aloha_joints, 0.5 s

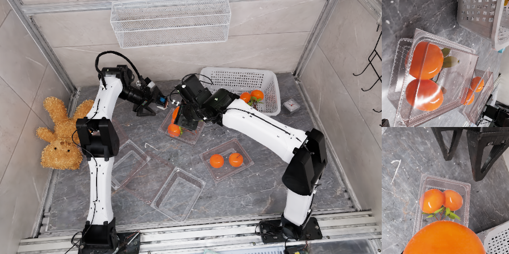R joints 45 106 100 -45 5 -31, 361 35 236, 50 39 -77, 85 -37 37, 53. L joints -5 147 143 -86 51 0, 478 125 137, -7 -76 -64, -5 -64 76, 92. Camera -126 24 889, 55 -2 -83, -7 -100 -2
[-0.087, 2.557, 2.489, -1.494, 0.890, -0.001, 0.99, 0.789, 1.849, 1.750, -0.780, 0.084, -0.538, 0.57]

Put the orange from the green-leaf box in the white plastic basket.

[-0.087, 2.557, 2.489, -1.494, 0.890, -0.001, 1.00, 0.652, 1.940, 1.851, -0.798, 0.050, -0.582, 0.53]
